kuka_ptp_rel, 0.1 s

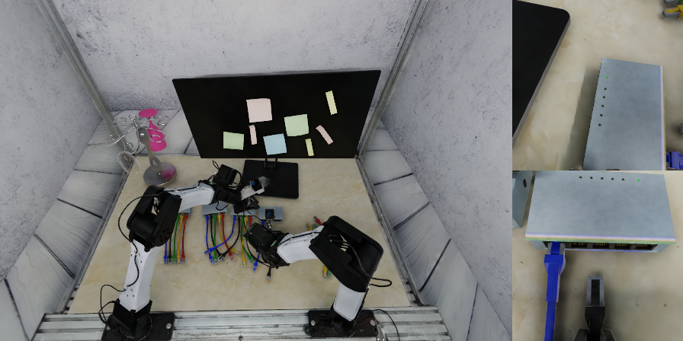R joints 51 100 39 0 35 41, 293 -102 19, 70 -6 -71, -3 -100 5, 6. L joints -30 128 87 -12 39 38, 410 -49 55, 10 -77 -63, -99 -14 2, 14. Camera -146 -47 877, 67 -1 -74, -1 -100 -1

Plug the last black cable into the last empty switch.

R: PTP_REL {A1 0.10, A2 0.00, A3 -0.18, A4 0.36, A5 0.10, A6 0.01}
R: GRIP(0.0)
